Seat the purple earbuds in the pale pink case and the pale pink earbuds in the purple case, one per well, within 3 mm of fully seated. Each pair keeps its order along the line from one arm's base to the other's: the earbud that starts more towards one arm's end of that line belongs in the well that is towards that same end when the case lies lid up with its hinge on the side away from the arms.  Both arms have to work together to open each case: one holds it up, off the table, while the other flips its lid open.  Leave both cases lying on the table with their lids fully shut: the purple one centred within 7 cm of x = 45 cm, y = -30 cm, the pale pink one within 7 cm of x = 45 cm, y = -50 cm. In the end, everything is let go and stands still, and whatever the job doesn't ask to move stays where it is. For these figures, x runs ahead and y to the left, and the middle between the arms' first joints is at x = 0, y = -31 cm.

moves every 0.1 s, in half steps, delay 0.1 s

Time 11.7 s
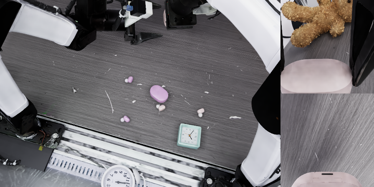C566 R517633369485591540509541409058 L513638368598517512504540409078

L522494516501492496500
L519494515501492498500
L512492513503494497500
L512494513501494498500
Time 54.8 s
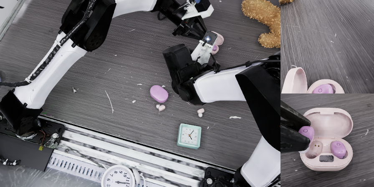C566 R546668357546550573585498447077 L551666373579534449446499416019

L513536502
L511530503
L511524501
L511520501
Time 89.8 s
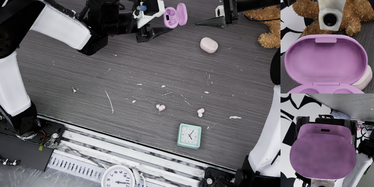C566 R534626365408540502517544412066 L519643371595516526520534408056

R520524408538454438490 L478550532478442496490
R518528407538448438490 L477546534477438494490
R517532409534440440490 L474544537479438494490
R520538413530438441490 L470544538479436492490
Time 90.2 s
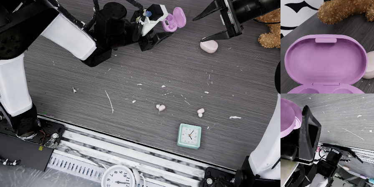C566 R534632352423564491549548427050 L519650374586521546541524412056

R525540415533438442490 L468546539479436494490
R528540414535438442490 L465546538479434494490
R530536420540438444490 L465542538479434492490
R532532432544438445493 L468538539479434492490
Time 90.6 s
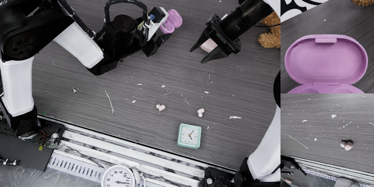C566 R534641337447582478579538451035 L517658377571526565563515424056

R532534440544438445500 L468538541479434492490
R532538447542438446500 L467544537477434494490
R533538450543438447500 L464554532477436499490
R534538454543438447500 L462560526477436501490
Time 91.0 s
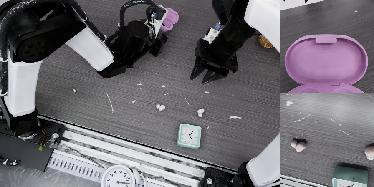C566 R535648323475594478596522485033 L516662382554531579582505443056

R533534459543440449500 L462558518480442502490
R531532464543442449500 L462556512482446501490
R530526474539448455500 L462554505485458505490
R526520484536456460500 L464552505489466505490
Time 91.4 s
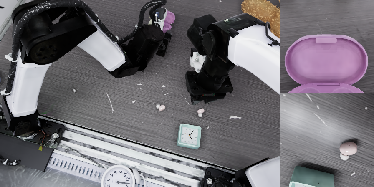C566 R537656310502599488598501519033 L516668384537537585592499461056

R525510499530468468500 L465548502493476506490
R523502506528476475500 L471544500497482505490
R519494515522486483500 L477532499500486506490
R516488518517494488500 L481518499501490504490
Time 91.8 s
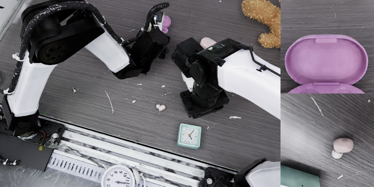C566 R538660307515599497593487533033 L513674384530541586594499467056

R514486519515498493500 L484508501501490504490
R511486516513498494500 L484504501502490501490
R510486514511498495500 L484504501503490503490
R512486513511498495500 L484504501503492503490
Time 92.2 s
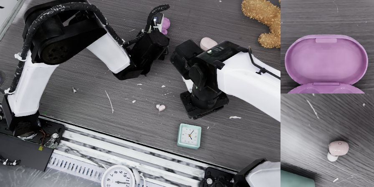C566 R539660308516599500593485533033 L513675384530541586595499468056

R509488510509498495500 L485504500501492504490
R506492507506500498500 L489506499
R503496503 L491508498
L493508498
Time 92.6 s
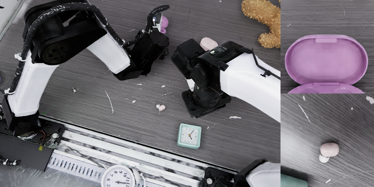C566 R540658309518598504593482533033 L512674385527540588596499471056

L495508497
L497506497
L498506499
L499504498
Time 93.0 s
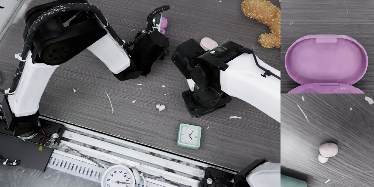C566 R540658309518598504593482533033 L512675384526541588596500472056

hold
hold
hold
hold
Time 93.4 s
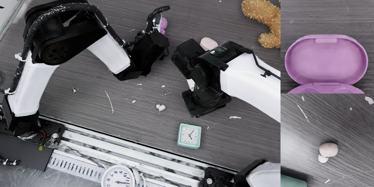C566 R540658309518598504593482533033 L511675384526541588596500472056

L500500500500502500518
L500498500500502500518
L500496500500502500517
L500496500
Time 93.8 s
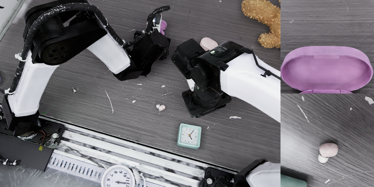C566 R540658309518598504593482533033 L511675384526541588596500472073

L496486487
L492476475
L488460460
L485444450
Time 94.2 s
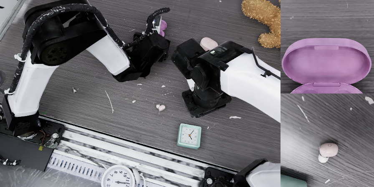C566 R540658309518598504593482533033 L511675381526542587595502470074

L484436455501500498500
L483438463502500499500
L479450473497512511495
L478462475493526525495
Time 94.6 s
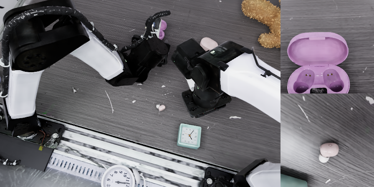C566 R540658309517598503593482533033 L509667374529542586595502468072

L474466476488540537494
L476468476485554546494
L469474480482560551494
L466482477481564554494
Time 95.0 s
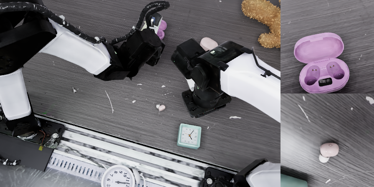C566 R540658309517598503593482533033 L506661372536552577585515450063

R500514506496502495500 L464490471479568556494
R502528512493504490500 L467492466477570557494
R503550522488510481500 L469482467479572554494
R502566533484514474500 L474470470480572552494
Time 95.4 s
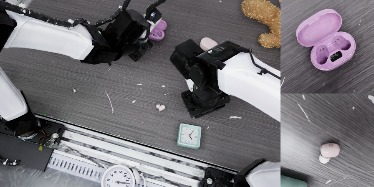C566 R540661309521598499592481534033 L499660370539570560561530427054

R506570534488516472500 L471466467480572550494
R513568529490516474500 L466468464478572551494
R518554518497512482500 L460470464478570551494
R519544513500508487500 L455470461476570551494
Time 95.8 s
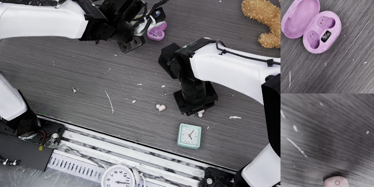C566 R540672312532594488591473530033 L495655369535583542528534410046

R516526510504504493500 L455474461476570551494
R515520502502502493500 L452482460474568554494
R517516493498502492500 L451494461475560549494
R518514490495502491500 L451496461476554545494
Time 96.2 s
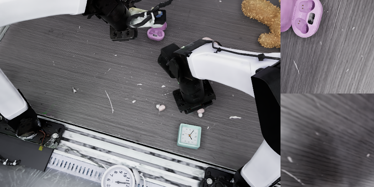C566 R540674315531595491592473529033 L491650367524593528492530405037

R518512490495502491495 L456494465479542535500
R518512490495502491495 L466492471481532527500
R516512491495502491494 L474494476484522517500
R510510493496502495494 L482494480488512510500
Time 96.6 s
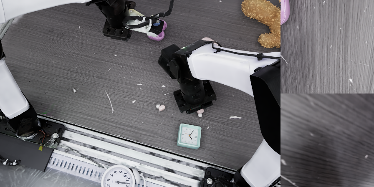C566 R541675315532594491592471528027 L487649365513597519472522407033

R508508493496502495494 L485496486491506505500
R508508493496502495494 L491494490492504500500
R506508492497502497494 L493492492494502500500
R507506494497500497494 L495492491494502500500
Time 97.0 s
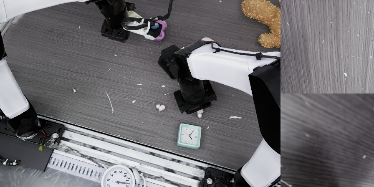C566 R541675314533594491591470528019 L485650364511598517469519407033

R504506493497500497494 L498492492493502498500
R504506493496500499495 L501492496
R504506493496500499495 L501496498
R502506493496500499507
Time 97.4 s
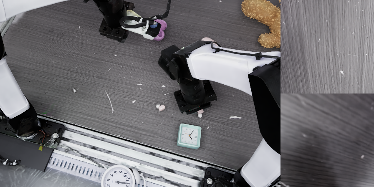C566 R541675314534594491591470528019 L485649363512598514469517407033

R502506493
R502506493
R502506493
R502506493
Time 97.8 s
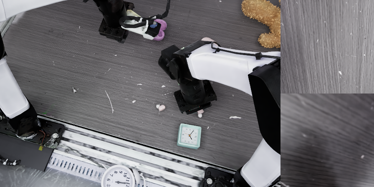C566 R541675314534594491591470528019 L485649363512598513469516406033

R502506493
R502486493496500501500 L487500512502494499500
R503466495495500504500 L472500525502488499500
R491440505492496523500 L447500545502478499500
R474414518490490543500 L430500559502472501500
R450390542496484564500 L428500559502470499500
R432376552502476577500 L432500552502472499500
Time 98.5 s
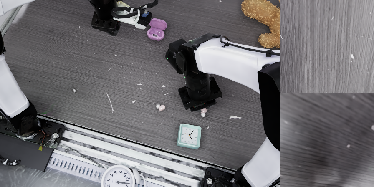C566 R542668317523596485594482527019 L475649372510598515482517403033

R424380554508468581500 L449500538502480499500
R420386553511464584500 L462500528502486499500
R417402563519460584500 L481500514502492499500
R414410576527458584500 L493500506
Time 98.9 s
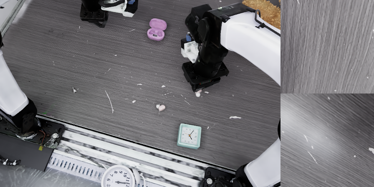C566 R536656327490599489592513536019 L468649377508598516492517402033

R417428592537456583500
R418444608547456580500
R427456618555456578500
R434454627562456575500
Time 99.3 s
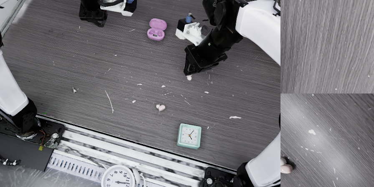C566 R530654338460592495578537550019 L468649377508598516492517402033

R446446633574458572500
R456442639582458569500
R470452630587458566500
R481464625590458563500 L495500497
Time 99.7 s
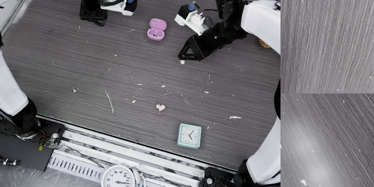C566 R528657354437577508560542569019 L469649378509598517492517402033

R491476609595460557500 L495500497
R497484595595460553500 L495500497
R498482576591462546500 L498498499
R497476568587466540500
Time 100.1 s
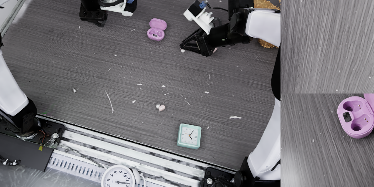C566 R532666367421557521543528586019 L468649378509598516492517402033

R493462552574472532500
R489454541564476527500
R486444529550480520500
R483444520539482518500
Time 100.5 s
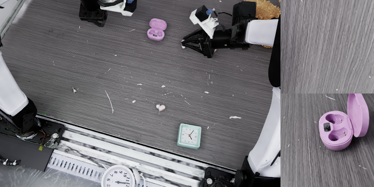C566 R534669373415545527535511593019 L468649378509598517492517402033

R485446513529486514500
R486450510525488513500
R486450510522490512500
R488452508521490513500
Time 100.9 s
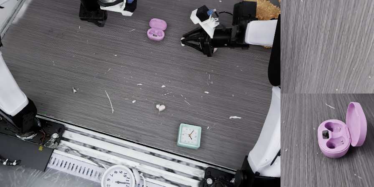C566 R533668374413542527533507594019 L468649378509598517492517402033

R489456505518490511500
R491464505513492509500
R493470504510496505500
R496476507507498502500
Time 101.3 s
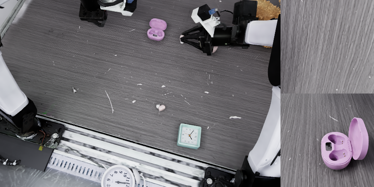C566 R532665373410536526529504596019 L468649378509598517492517402033

R498480507
R500484506
R499488504
R501490502
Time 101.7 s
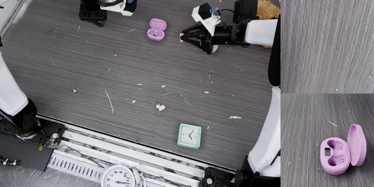C566 R532664374410535526528502596019 L468649378509598517492517402033

R501492502
R501496502
hold
R501504498
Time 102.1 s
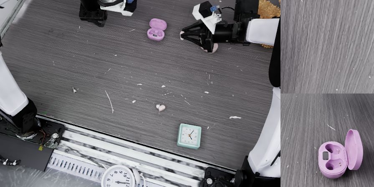C566 R532662375410535527528500596019 L468649378509598517492517402033

R501504498
R501504498
R499504498
hold
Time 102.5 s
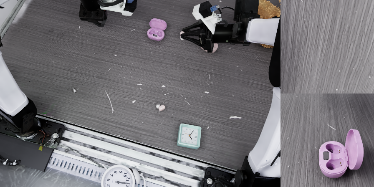C566 R532663375410535526528501596019 L468649378509598517492517402033

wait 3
R487506504498498499500
R469508509
R451510517496496501500
R435516520496494501500
R437522525
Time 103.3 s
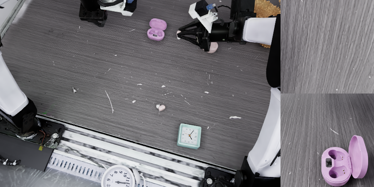C566 R526661375409535524526501597019 L468649378509598517492517402033

R444534527
R460544527494502500500
R468546526493504498500
R476540526496504499500
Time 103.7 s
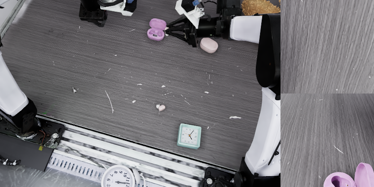C566 R519661378409534522524502597019 L468649378509598517492517402033

R482536522
R485538519
R486540517
R488542514
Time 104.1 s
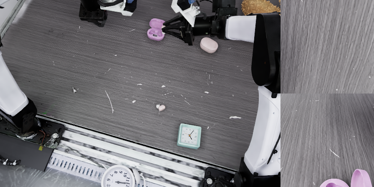C566 R517662380409534523525502597019 L468649378509598517492517402033

R487542512
R489544512
R489546512
R493550511
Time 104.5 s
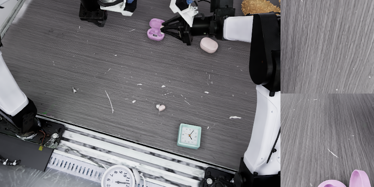C566 R516664381409534523525502597019 L468649378509598517492517402033

R493552511
R494550508
R494544508
R493536506
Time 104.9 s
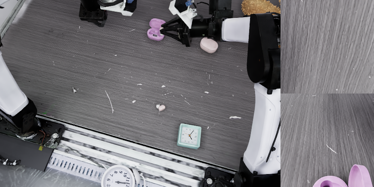C566 R516666382409534523526503597019 L468649378509598517492517402033

R493534506
R493534506
R493534506
R495530504
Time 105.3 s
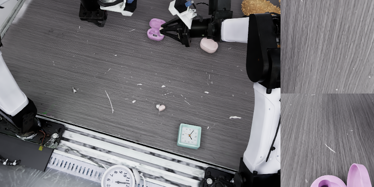C566 R516668382409534523526502597019 L468649378509598517492517402033

R496518501
R499506502
hold
hold
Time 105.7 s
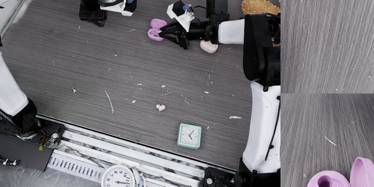C566 R515671382409535523526503597019 L468649378509598517492517402033

hold
hold
hold
R499500496500500500514 L509502483500508500500
R498498494499500498506 L523506464500514500500
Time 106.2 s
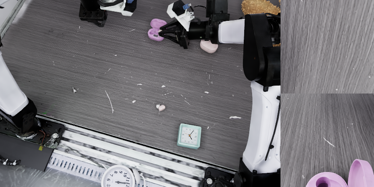C566 R515670383409535523526503597023 L468649377509598516492517402033

R498498494 L542510437500526500500
R500496492 L563508418502534499500
R509488489 L577508404503542497500
R518478484 L582510398505544494500
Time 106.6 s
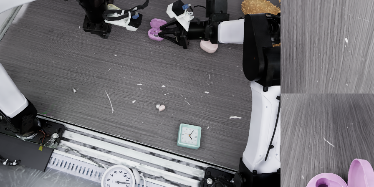C566 R515671383409535523526503597025 L475652364509599513477514404033

R532466480 L583512395505546494500
R542450475 L585514395505546494500
R550438472 L587514394505544494500
R551430470 L587514392505544494500
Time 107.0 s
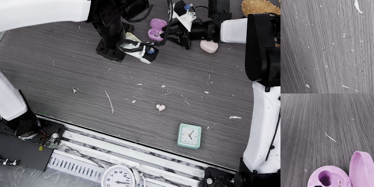C566 R519669382410537524527503596025 L487654345512599510452515414033

R549428469 L585516395503542495500
R548430465499494504500 L585522395501542496500
R541438469497494505500 L577526408501536498500
R534438475500494506500 L574522419501532496500
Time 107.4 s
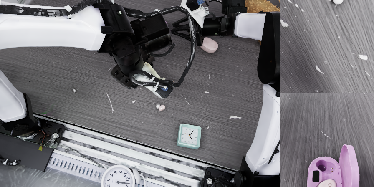C566 R527663380411538525528504596025 L498657326514599506432514428033

R520442482502494508500 L567508444502522493500
R509450481504494507500 L559500461502516491500
R504454484504494507500 L544498480502510493500
R502454487506496507500 L533500490501506496500
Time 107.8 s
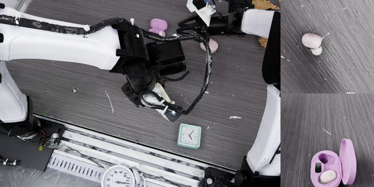C566 R529661379411538523527505596025 L503659318516599505425515436033

R503454489506496507500 L526500496
R503454489506496507500 L524500497
R503460491506496505500 L522500497
R504476493 L522500497
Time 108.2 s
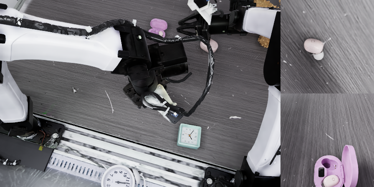C566 R529656378410536523526503597025 L504658318516599505425516436033

R503494495 L518502497
R499504498 L512500498
R500506500 L506500500
R501504502 L504498501
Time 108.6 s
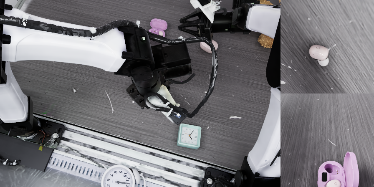C566 R529655377409535522525503597025 L506659318517598505424516437033

R499504502
R499504502
R501504502
R501504502
R501504502
R501506502
R500506500
R500506500
R500506500 L506514498503500497500
R500506500 L513528496505502496500
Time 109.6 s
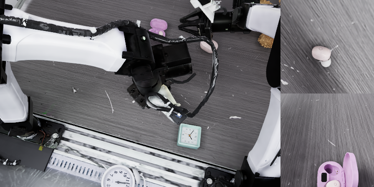C566 R529655378409535522525502597025 L507658318518598505424517437033

R500506500 L520548492508504493500
R500506500 L518564490511504495500
R500506500 L512562492511504495500
R500506500 L514550498511502495500
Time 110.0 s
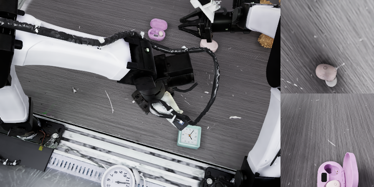C566 R529655378409535522525502597025 L510666316521597509423522441033

R500506500 L514538504508500493500
R500506500 L510534505507500494500
R500504500 L504534505
R500506500 L501532502504500499500
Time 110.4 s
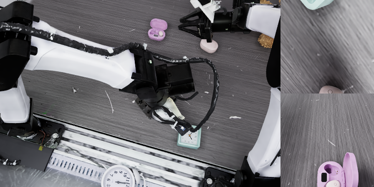C566 R529655378409535522525502597025 L513670317524596512423527442033

R500504500 L498524501
R500504500 L494524500
R500504500 L492526500
R500504500 L492530500
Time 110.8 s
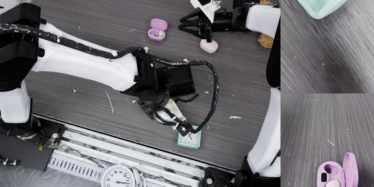C566 R529655378409535522525502597025 L515672317526596513424528442033

L490528501
L488520502
L488514502
L485512500
